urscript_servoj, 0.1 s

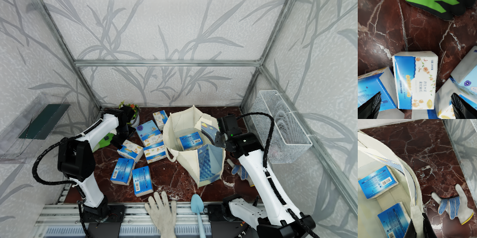R joints 17 63 72 -65 19 23, 265 -283 274, 60 -16 -79, -23 -97 3, 8. L joints -14 105 88 -71 -10 -78, 344 248 131, 6 16 -98, 90 -44 -2, 94. Camera -124 -60 881, 65 -1 -76, -1 -100 0
servoj([0.2958, 1.0910, 1.2531, -1.1420, 0.3310, 0.4098]) # right
rq_move(234) # right
servoj([-0.2436, 1.8394, 1.5306, -1.2366, -0.1694, -1.3673]) # left
rq_move(1) # left

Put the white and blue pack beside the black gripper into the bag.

servoj([0.2958, 1.0902, 1.2516, -1.1397, 0.3309, 0.4106]) # right
rq_move(254) # right
servoj([-0.2416, 1.8323, 1.5092, -1.2128, -0.1681, -1.3578]) # left
rq_move(0) # left
